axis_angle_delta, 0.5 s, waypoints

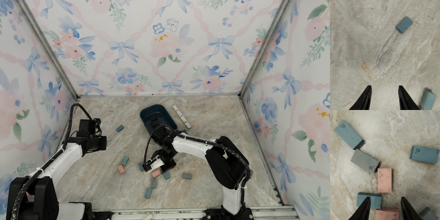R 216 -8 46, -17 30 -94, 86 50 1, 45. L 332 293 102, 50 0 -87, -1 -100 -1, 37. Camera -113 -22 907, 63 -2 -78, -2 -100 0

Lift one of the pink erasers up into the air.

right position: -0.5 0.8 -3.3; rotation: -0.77 -0.27 -0.57 0.2
left position: 0.0 0.0 0.0; rotation: -0.56 -0.54 0.63 0.1; gripper: 3.7
